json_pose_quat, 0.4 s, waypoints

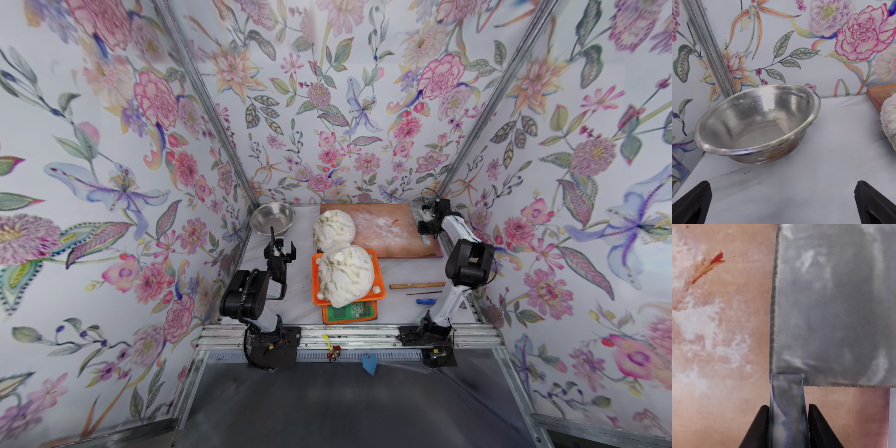R 463 -391 105, 41 2 -91, 4 -100 -1, 26. L 368 323 131, 98 16 -9, 14 -97 -20, 93. Camera -127 59 893, 63 0 -78, 0 -100 0
{"right": {"position": [0.463, -0.391, 0.105], "rotation": [0.008, -0.977, -0.018, -0.213], "gripper": 0.026}, "left": {"position": [0.368, 0.323, 0.131], "rotation": [0.122, -0.739, 0.013, -0.663], "gripper": 0.093}}

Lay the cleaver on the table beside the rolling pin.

{"right": {"position": [0.466, -0.392, 0.104], "rotation": [0.007, -0.976, -0.018, -0.217], "gripper": 0.000}, "left": {"position": [0.369, 0.324, 0.131]}}
